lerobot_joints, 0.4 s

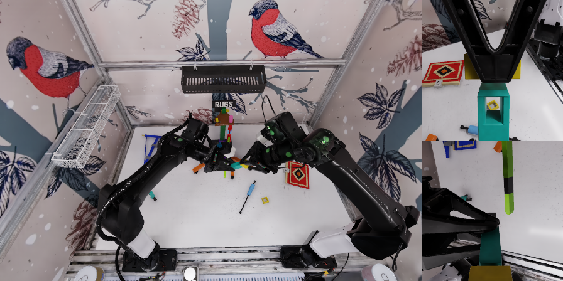R joints 41 82 102 -74 -16 59, 227 -55 338, 26 59 -77, -15 -76 -63, 25. L joints -30 93 85 -48 61 60, 247 -12 291, -20 -89 -41, -95 27 -14, 20. Camera -126 65 876, 65 -1 -76, -2 -100 -1
{"right_j1.pos": 40.8, "right_j2.pos": 81.8, "right_j3.pos": 101.6, "right_j4.pos": -73.7, "right_j5.pos": -15.6, "right_j6.pos": 58.7, "right_grip.pos": 28, "left_j1.pos": -30.4, "left_j2.pos": 92.5, "left_j3.pos": 85.3, "left_j4.pos": -48.4, "left_j5.pos": 60.8, "left_j6.pos": 60.5, "left_grip.pos": 22}

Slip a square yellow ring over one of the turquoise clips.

{"right_j1.pos": 37.5, "right_j2.pos": 85.6, "right_j3.pos": 106.3, "right_j4.pos": -78.9, "right_j5.pos": -21.7, "right_j6.pos": 54.0, "right_grip.pos": 0, "left_j1.pos": -30.4, "left_j2.pos": 92.5, "left_j3.pos": 85.3, "left_j4.pos": -48.4, "left_j5.pos": 60.8, "left_j6.pos": 60.5, "left_grip.pos": 0}
